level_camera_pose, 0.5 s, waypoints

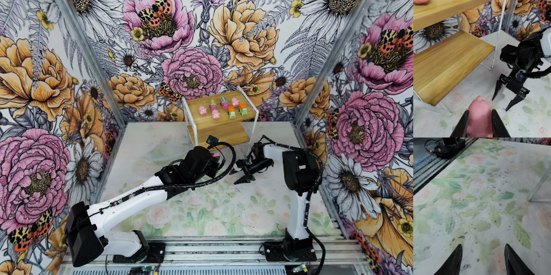R 141 822 433, -83 49 -28, -32 0 95, 52. L 37 615 415, 49 48 73, 84 -3 -55, 22. Camera 893, 1 77 64, 100 -1 0
R535706358417549472468500595052 L509654354549548573584497445022

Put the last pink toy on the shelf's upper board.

R535706358417549472469500595052 L504629371486546588599500515018
